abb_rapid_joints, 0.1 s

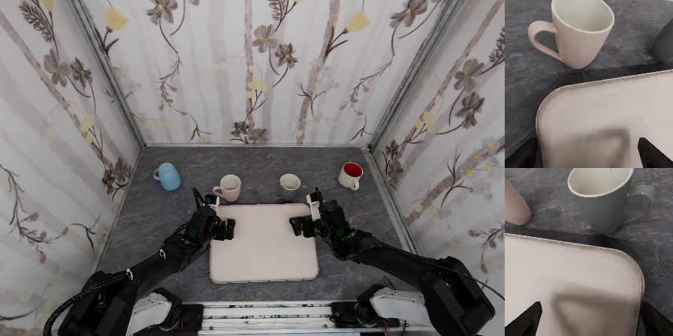R joints 29 71 28 3 0 19, 296 -141 86, 66 36 -66, 27 -93 -24, 94. L joints -27 67 25 2 -3 -21, 289 160 86, 69 -32 -65, -22 -95 23, 94. Camera -130 70 900, 63 -3 -77, -2 -100 2
T_ROB_R: MoveAbsJ [29.2,71.1,27.9,2.9,0.5,18.5], vmax, fine, tool0;
T_ROB_R: g_MoveTo 93.6;
T_ROB_L: MoveAbsJ [-27.1,67.0,24.9,1.7,-2.6,-20.9], vmax, fine, tool0;
T_ROB_L: g_MoveTo 93.6;

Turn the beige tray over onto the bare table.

T_ROB_R: MoveAbsJ [29.3,70.8,29.8,6.7,-2.3,17.4], vmax, fine, tool0;
T_ROB_L: MoveAbsJ [-26.8,66.3,26.7,5.4,0.7,-19.6], vmax, fine, tool0;
